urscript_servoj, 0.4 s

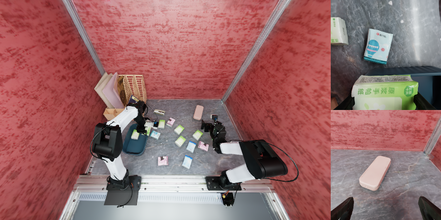R joints 7 91 21 54 10 0, 395 -289 117, 96 -7 -27, -5 -100 8, 90. L joints -12 106 83 -68 15 87, 321 192 102, -8 -24 -97, -99 15 4, 62. Camera -50 58 797, 63 -1 -77, 0 -100 1
servoj([0.1145, 1.5866, 0.3641, 0.9442, 0.1659, 0.0008]) # right
rq_move(0) # right
servoj([-0.2026, 1.8577, 1.4561, -1.1890, 0.2597, 1.5108]) # left
rq_move(78) # left

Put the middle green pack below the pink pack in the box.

servoj([-0.1275, 1.7969, 1.4126, -1.1829, 0.2626, 1.5557]) # left
rq_move(86) # left
